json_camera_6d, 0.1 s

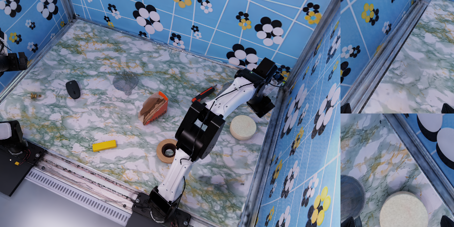R 324 -37 1041, 38 25 89, 53 73 -43, 84. L -621 -211 1102, -8 -29 95, 99 -8 6, 93. Camera 1011, 0 -53 -85
{"right": {"position": [0.324, -0.037, 1.041], "rotation": [0.754, -0.641, -0.142, 0.535, 0.725, -0.434], "gripper": 0.084}, "left": {"position": [-0.621, -0.211, 1.102], "rotation": [-0.062, -0.953, -0.296, 0.995, -0.083, 0.062], "gripper": 0.093}}

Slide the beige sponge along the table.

{"right": {"position": [0.320, -0.017, 1.050], "rotation": [0.790, -0.607, -0.086, 0.511, 0.729, -0.455], "gripper": 0.083}, "left": {"position": [-0.621, -0.211, 1.102], "rotation": [-0.063, -0.953, -0.297, 0.995, -0.085, 0.062], "gripper": 0.093}}
